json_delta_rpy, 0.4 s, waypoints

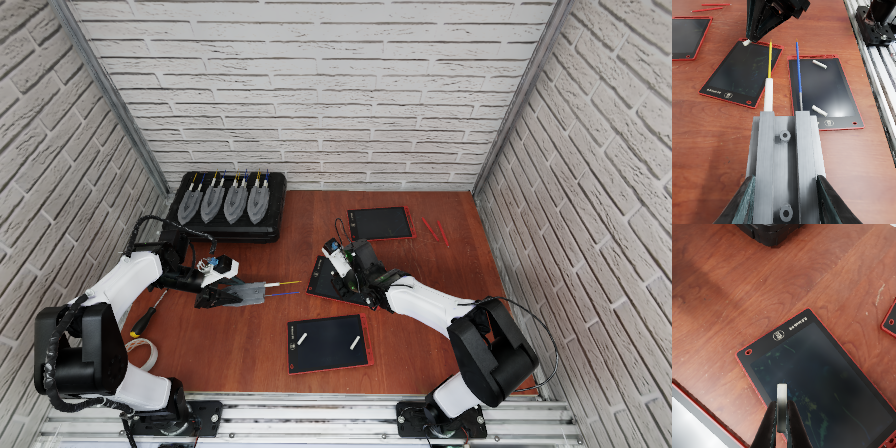R 327 -67 112, 52 45 -72, 67 -74 3, 5. L 256 183 155, 5 -82 -58, -100 -8 1, 42. Camera -134 -58 910, 63 0 -78, 0 -100 1

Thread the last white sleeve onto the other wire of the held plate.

{"right": {"position": {"x": -36.0, "y": 12.4, "z": 35.8}, "rotation": {"roll": 1.4, "pitch": -0.5, "yaw": 24.3}, "grip": 0.00}, "left": {"position": {"x": 0.0, "y": -0.1, "z": 0.0}, "grip": 0.00}}
